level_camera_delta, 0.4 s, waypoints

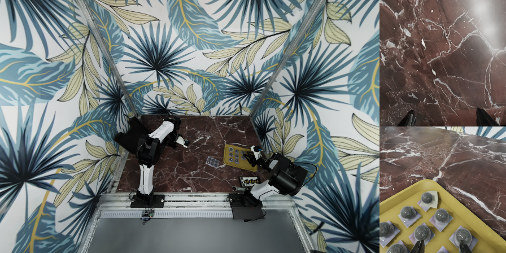R 441 827 396, -52 43 74, 82 1 57, 34. L -80 816 453, 15 98 -14, -44 -6 -90, 61. Camera 900, 1 78 62, 100 -2 0

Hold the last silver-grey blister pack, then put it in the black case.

R500500500500500500501 L648496437503496495501
